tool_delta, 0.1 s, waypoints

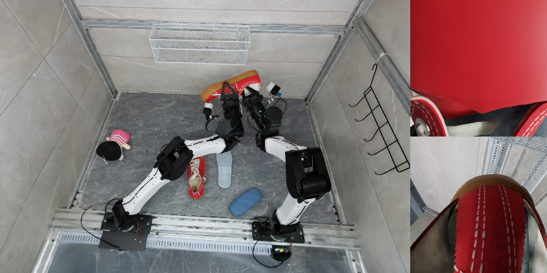R 153 598 639, -45 -33 83, 12 90 42, 0. L 88 623 651, -20 -37 91, -18 -90 -41, 86. Camera 938, 0 83 56, 100 0 0

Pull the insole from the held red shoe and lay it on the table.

R494484492509493487500 L506506506499502499459
